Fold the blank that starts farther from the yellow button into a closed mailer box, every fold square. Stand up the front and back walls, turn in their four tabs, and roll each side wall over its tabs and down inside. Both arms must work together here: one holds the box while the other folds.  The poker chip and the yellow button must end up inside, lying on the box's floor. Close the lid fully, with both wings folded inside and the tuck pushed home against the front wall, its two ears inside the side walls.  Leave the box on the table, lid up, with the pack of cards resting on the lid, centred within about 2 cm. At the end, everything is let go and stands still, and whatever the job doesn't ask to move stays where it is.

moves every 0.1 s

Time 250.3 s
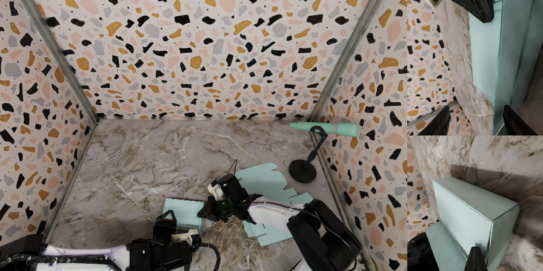C549 R497707329423564503564577495000 L473695321507553584491585447059

R505509495497500497500 L493501481501494495500
R505509495497500497500 L497500477501495494500
R505509495497500497500 L499499481500491488500
R505509495497500497500 L498500486499487485500
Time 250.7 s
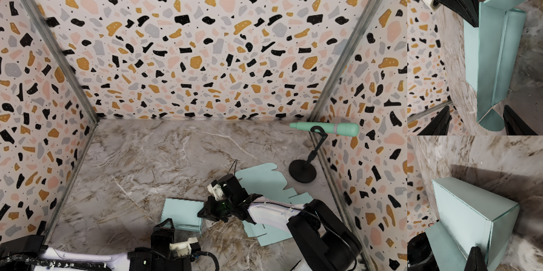C549 R497707329423564503564577495000 L473695314509555583499583445059

R505509495497500497500 L495502491499483482500
R505510495497500497500 L495502492498482481500
R505509496497500497500 L496503493497481480500
R505509495497500497500 L497503493497481480500
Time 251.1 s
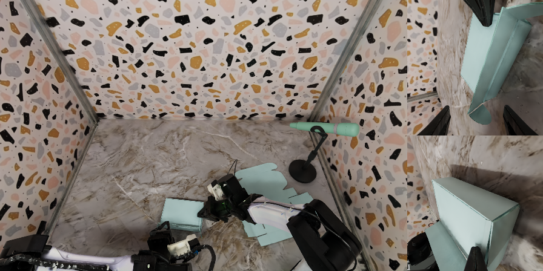C549 R497707329423564503564577495000 L473695312506557582523579444059

R505509495497500497500 L498504493496482479500
R505509495497500497500 L498505493495483480500
R505509495497500497500 L498505493495482480500
R505509495497500497500 L499505493494482479500
